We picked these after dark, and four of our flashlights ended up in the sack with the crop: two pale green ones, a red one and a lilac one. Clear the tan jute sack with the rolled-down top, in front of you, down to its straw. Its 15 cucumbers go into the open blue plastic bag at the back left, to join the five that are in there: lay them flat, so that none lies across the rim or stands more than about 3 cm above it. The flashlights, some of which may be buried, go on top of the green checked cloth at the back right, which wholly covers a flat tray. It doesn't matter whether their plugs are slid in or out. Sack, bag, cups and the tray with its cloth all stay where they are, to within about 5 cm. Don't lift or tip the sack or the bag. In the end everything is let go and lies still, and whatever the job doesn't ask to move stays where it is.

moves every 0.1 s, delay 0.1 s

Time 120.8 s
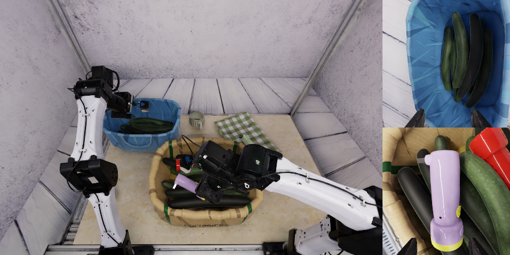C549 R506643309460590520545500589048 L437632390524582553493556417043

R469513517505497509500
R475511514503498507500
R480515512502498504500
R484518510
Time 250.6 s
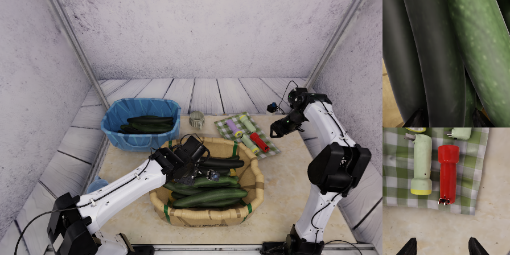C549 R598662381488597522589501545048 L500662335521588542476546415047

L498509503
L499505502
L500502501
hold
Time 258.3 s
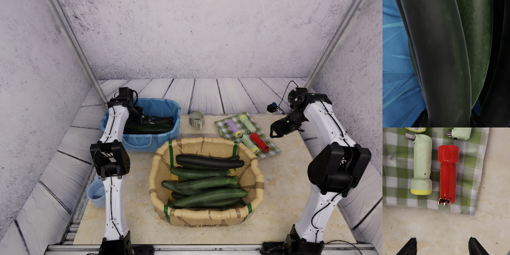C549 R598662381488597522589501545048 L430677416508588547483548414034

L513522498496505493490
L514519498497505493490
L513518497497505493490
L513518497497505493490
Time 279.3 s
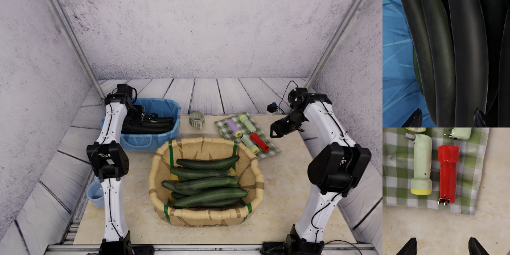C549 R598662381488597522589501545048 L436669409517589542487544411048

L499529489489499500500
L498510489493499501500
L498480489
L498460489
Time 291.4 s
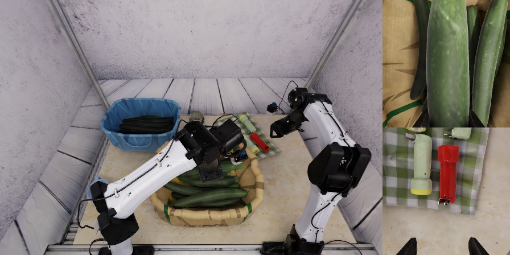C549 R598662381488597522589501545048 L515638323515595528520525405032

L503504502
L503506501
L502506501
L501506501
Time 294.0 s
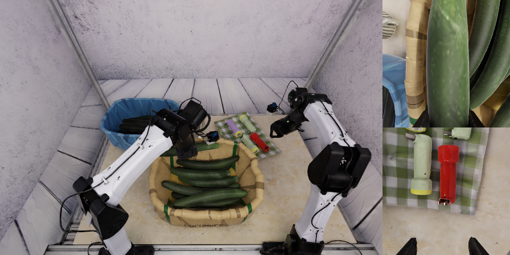C549 R598662381488597522589501545048 L494642349512592537521534408032

L463484563518513495500
L465486565518514495500
L466490567518514495500
L468496571517514496500
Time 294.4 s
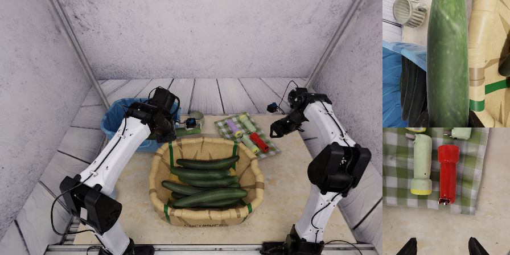C549 R598662381488597522589501545048 L476641367514587547517545412032

L470501573517514496500
L471499575518514495500
L472490576521514494500
L471481579524514494500
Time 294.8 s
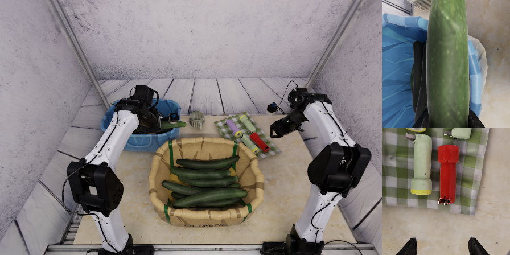C549 R598662381488597522589501545048 L459651386515586549512548413032

L471477580526514494500
L471478578526513495500
L470484575524512495500
L478489565520512495500
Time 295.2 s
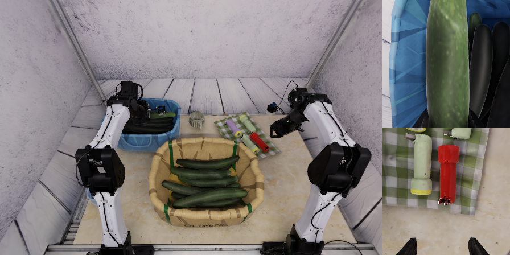C549 R598662381488597522589501545048 L445655407519579558509558419032

L488491557517511495500
L502496545515511495500
L511501536513510494500
L518506527511510494500
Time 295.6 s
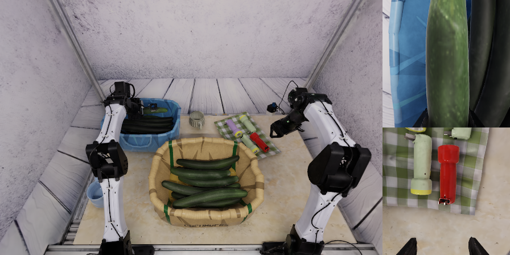C549 R598662381488597522589501545048 L434665423518576562507562422032

L518506527512510494500
L517499526513509494500
L517494524514508494500
L516491522513508494500
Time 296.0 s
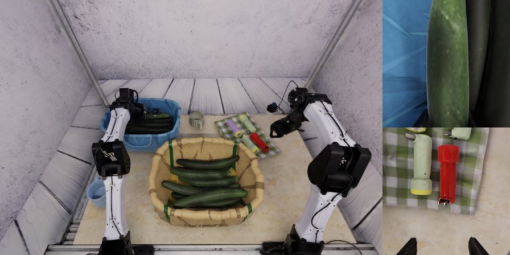C549 R598662381488597522589501545048 L435676426520577560506560420032

L516497520512508494500
L516499519511507494500
L516501518510507494500
L515499516509507494500
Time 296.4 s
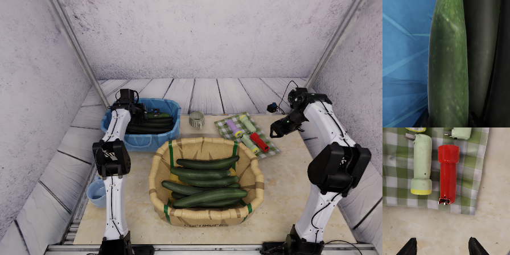C549 R598662381488597522589501545048 L435677428521576562506562422032

L515500516509507495500
L515500516509507495500
L515499516509507495500
L515499516509507495500
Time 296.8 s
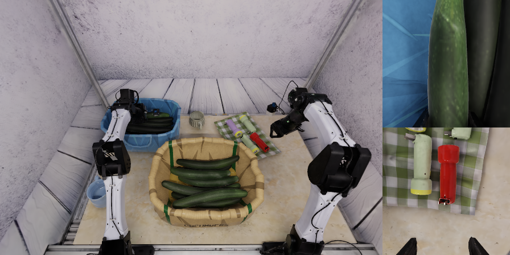C549 R598662381488597522589501545048 L435677428521576562506562422032

L515500516509507494500
L514500515508507495500
L514501511506506495500
L512502505503505496500
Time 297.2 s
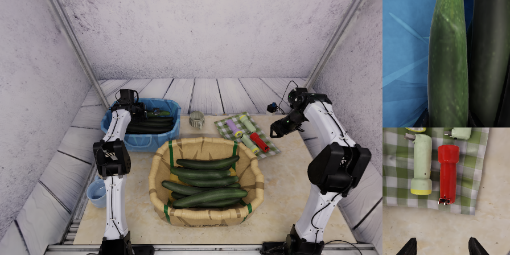C549 R598662381488597522589501545048 L436676432524571567505567426032

L509500498500503497500
L507497495498502498500
L506497494498502498500
L505497493497501498500
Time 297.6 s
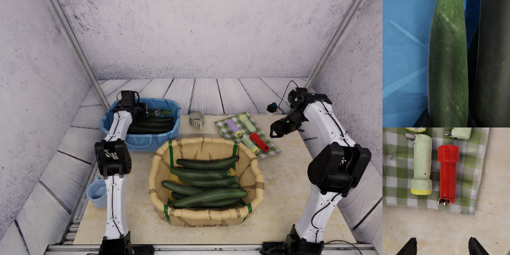C549 R598662381488597522589501545048 L437677434526568568505570429032

L505497494497501498500
L505497494497501498500
L505497494498501498500
L505497494498501498500
L505497494498501499500
L505497494
L504497494
L504497495
L504497498
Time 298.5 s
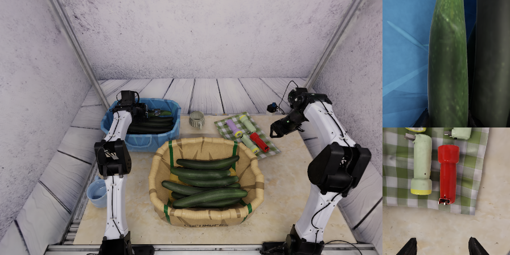C549 R598662381488597522589501545048 L437678433527569567505569427032

L503497498
L503497498
L503497498
L503497498
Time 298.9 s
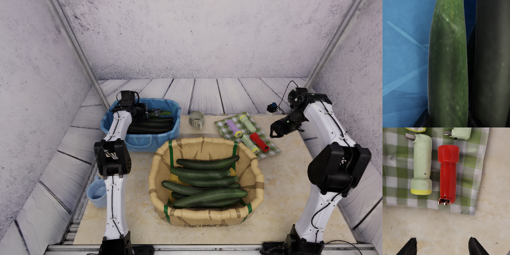C549 R598662381488597522589501545048 L437678433527569567505569428032

L503497498
L503497498
L503497498
L503497499
L503497499
L503497499
L503497499499501499514
L503498499499501499510
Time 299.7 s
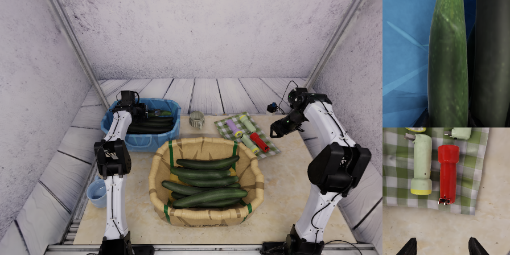C549 R598662381488597522589501545048 L437677433527569567505569428034

L502498499499501499506
L490509502499497503500
L472518506499492505500
L466520507498490506500
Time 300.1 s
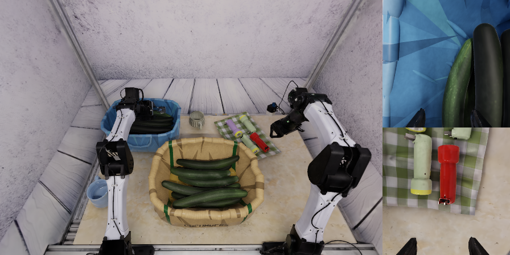C549 R598662381488597522589501545048 L448671431538566565502569428042

L469514504498491506500
L479506499499493506500
L491495490499496504500
L496484482499498504500
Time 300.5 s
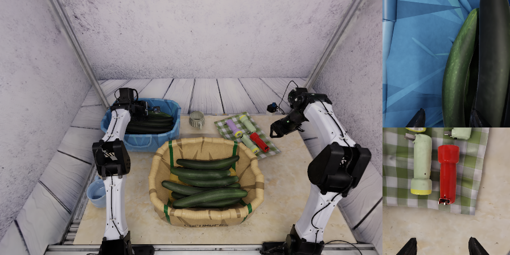C549 R598662381488597522589501545048 L439673431532568566505568427042

L497462472500499504500
L497446466501500505500
L496442452497501507500
L495447442492502508500
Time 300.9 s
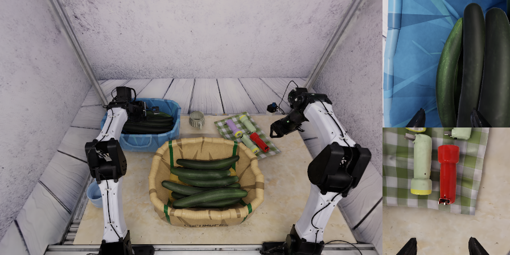C549 R598662381488597522589501545048 L440664422531570564505566425042

L493459435486503509500
L493469430482503510500
L493477436482503510500
L494479440483503509500
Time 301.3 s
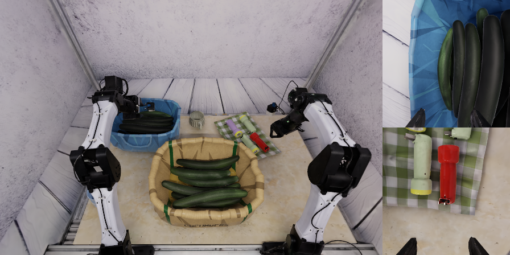C549 R598662381488597522589501545048 L439647405529576558500560420042

L495483451487503508500
L495488459489502507500
L495496471492502506500
L495499482495501505500
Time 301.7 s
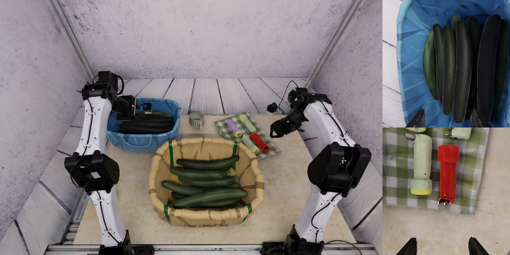C549 R598662381488597522589501545048 L439640393528583548495551414042

L495500490497501505500
L496499494499501505500
L496498496499500504500
L496499497499500504500
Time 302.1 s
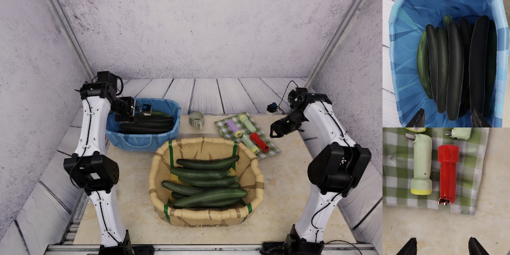C549 R598662381488597522589501545048 L438640390527585545494548413042

L497499498500500503500
L498502499
L500504499
L500503499
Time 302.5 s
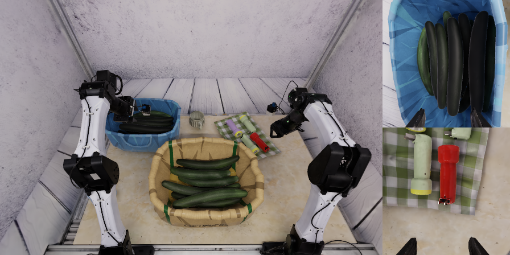C549 R598662381488597522589501545048 L437639389525586545493548413042

L501502500
hold
L501498500
L501498500
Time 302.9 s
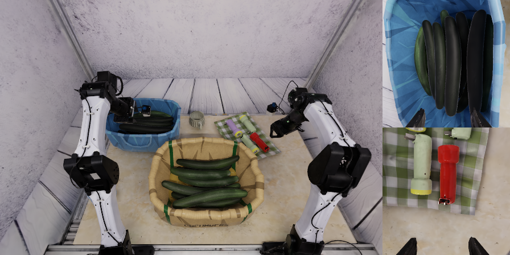C549 R598662381488597522589501545048 L437640389524586544493547412042

L501498501
L501498501
hold
hold
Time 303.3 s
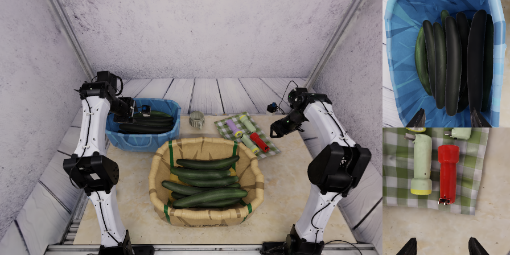C549 R598662381488597522589501545048 L437640389524586545493547412042

L507500494499500500500
L513500487498499500500
L524500475495497499500
L534497468494496499500
L543497459492494499500
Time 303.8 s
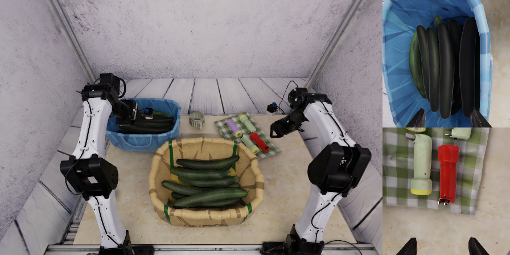C549 R598662381488597522589501545048 L442640384525588541493544411042

L548500453491492499500
L549503449489491499500
L548504449488489499500
L547504450487488499500
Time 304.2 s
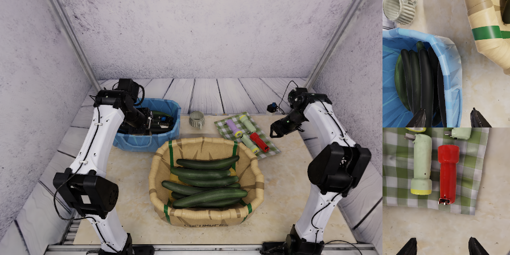C549 R598662381488597522589501545048 L460639367525590535494537407042

L546507447486487499500
L546508445485487500500
L545508444484487500500
L545507445485486500500
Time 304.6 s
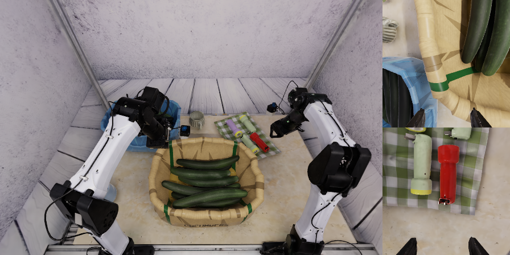C549 R598662381488597522589501545048 L478638350526593527499528404042

L545508445484486501500
L543508446485486501500
L541507449485486501500
L534505457487486502500
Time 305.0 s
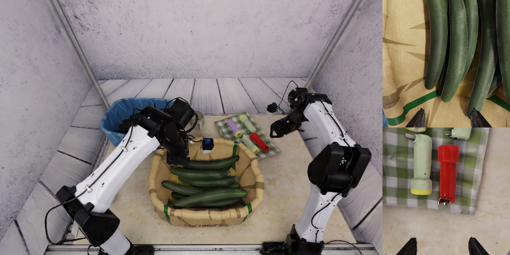C549 R598662381488597522589501545048 L496639332526595516505515401042

L529504465489487502500
L522504476492489502500
L518507484493490503500
L510510493494492504500
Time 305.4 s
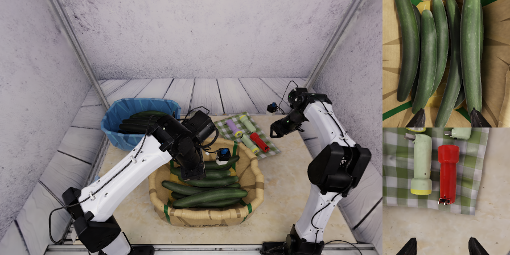C549 R598662381488597522589501545048 L506638319527596510512507401042

L506509500496494504500
L502508503497496504500
L502507503498497503500
L502507504498498503500
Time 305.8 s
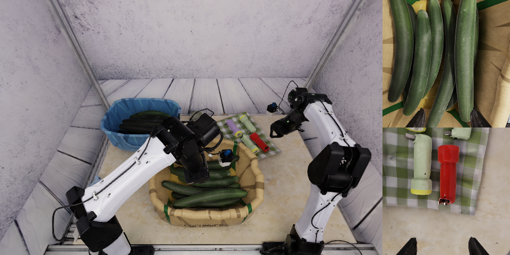C549 R598662381488597522589501545048 L508639318526596508516504401042

L502507504498498503500
L501506503499499503500
L500504501
hold
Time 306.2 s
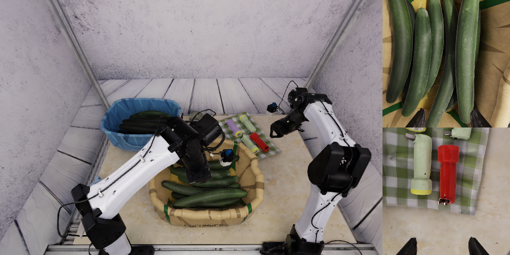C549 R598662381488597522589501545048 L508640318524597507517503402042

hold
hold
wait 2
L504507495499500500505
L508515489498499501505
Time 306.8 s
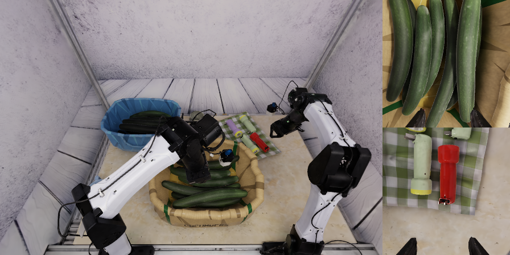C549 R598662381488597522589501545048 L508640318523597507518503402043

L515530481497499502500
L519542475496498503500
L518545483499497500500
L517542494501497497500
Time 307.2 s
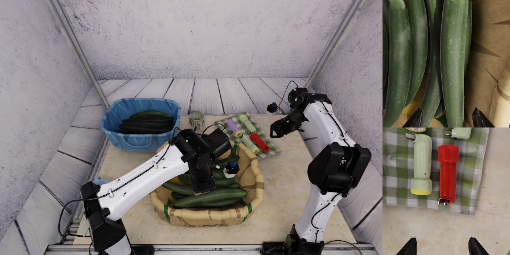C549 R598662381488597522589501545048 L512652312517599501517499401047

L514533503503497495500
L514525507504497494500
L512518506504499494500
L510516504503499495500
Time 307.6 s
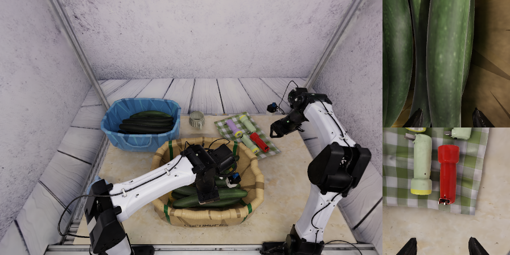C549 R598662381488597522589501545048 L515664311516599501519498402047

L507513502503500496500
L506511501502500497500
L503507500
L502503500
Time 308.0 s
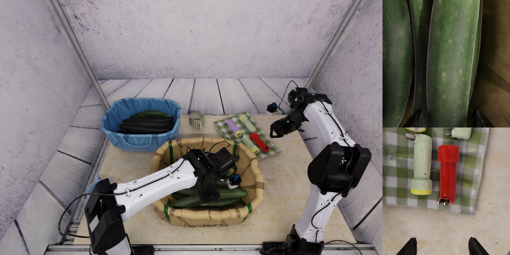C549 R598662381488597522589501545048 L517668312519598503520500402047

L500503499
L499503498
L498503498
L498503498
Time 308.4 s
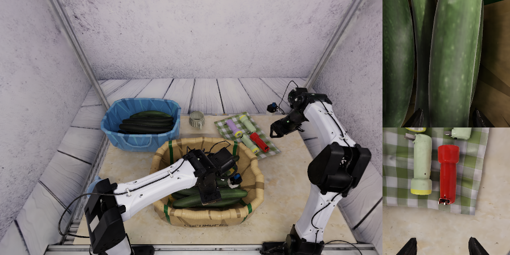C549 R598662381488597522589501545048 L518669312520598504520500402047

L498501498
hold
L500497500
L500497500
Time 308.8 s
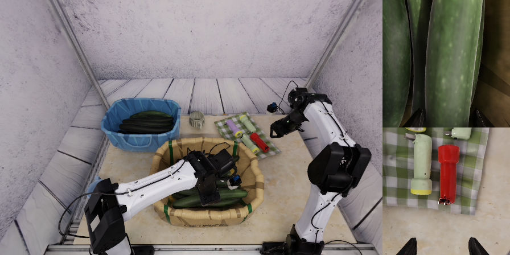C549 R598662381488597522589501545048 L517670312519598503519500402047

L500497500
L500498500
hold
hold
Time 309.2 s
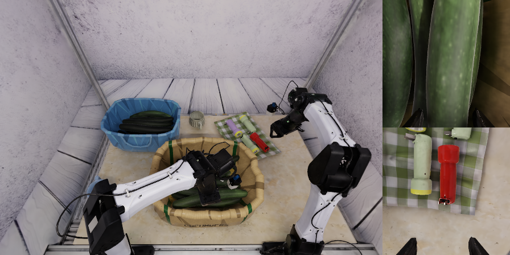C549 R598662381488597522589501545048 L517669312520598504519500402047

hold
L500500500500500500494
L500500500500500500494
L500500500500500500488
L500500500500500500488
L500500500500500500488
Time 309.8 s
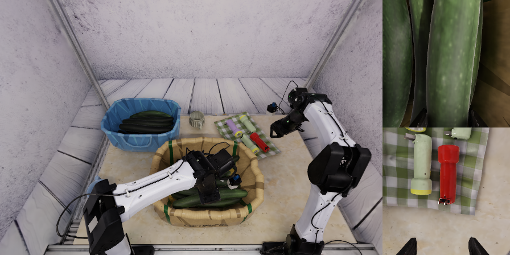C549 R598662381488597522589501545048 L517669312520598504519500402036

L500500499499500500488
L500500499499500500494
L500500499499500500494
L500493499501500500494
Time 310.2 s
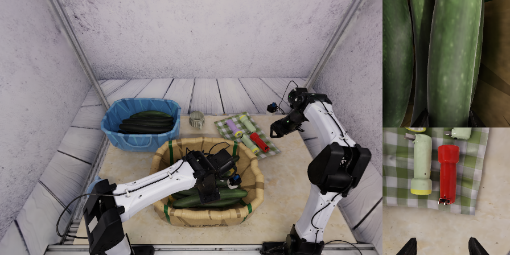C549 R598662381488597522589501545048 L517669312520598505520501402034

L500486499503500501504
L500473500506500501500
L501459501509500501500
L502442503512500500500
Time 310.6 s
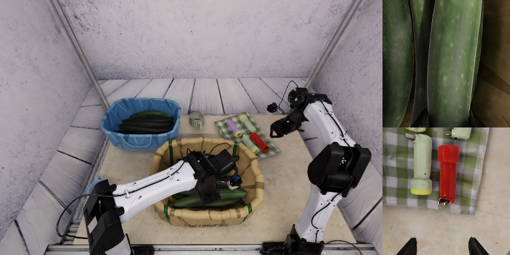C549 R598662381488597522589501545048 L516668311517598506519503402034

L505430506516500499500
L506428509518499497500
L503433509517499499500
L499451509514498501500
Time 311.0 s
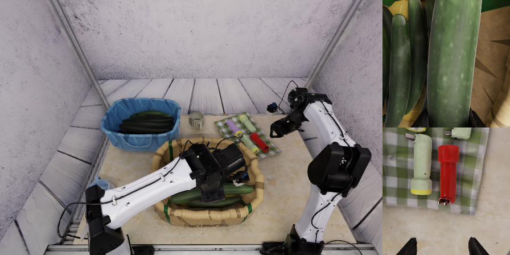C549 R598662381488597522589501545048 L518649310517597517517514402034

L497463510511497502500
L498477510509497501500
L500484510507498500500
L503487510507498498500
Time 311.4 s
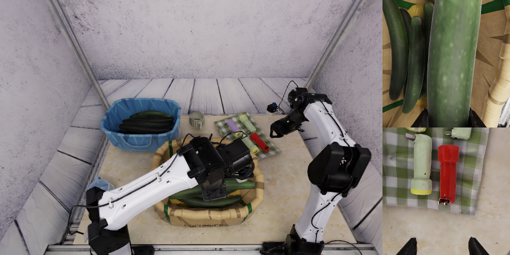C549 R598662381488597522589501545048 L516641309513597522516520403034

L506486511507498496500
L508485511507498495500
L508484511507499494500
L508486510506499494500
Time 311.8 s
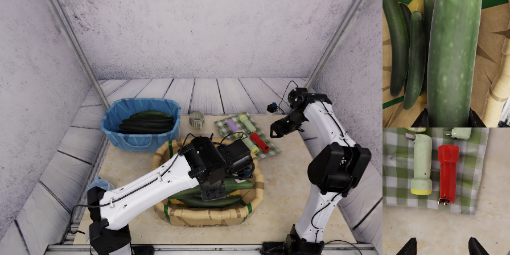C549 R598662381488597522589501545048 L516640310512596524517522404034

L505491508505499496500
L504495505503500497500
L503496503
L502497502
